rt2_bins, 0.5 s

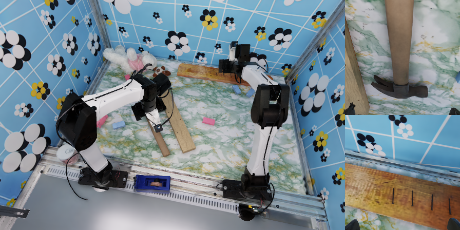R 605 -241 149, 77 9 -63, 13 -99 1, 87. L 274 137 128, 21 8 -97, -50 86 -3, 87. Camera -193 13 851, 54 2 -84, 8 -100 2

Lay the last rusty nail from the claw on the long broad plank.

1 128 128 128 128 128 128 9 128 128 128 128 128 128 11
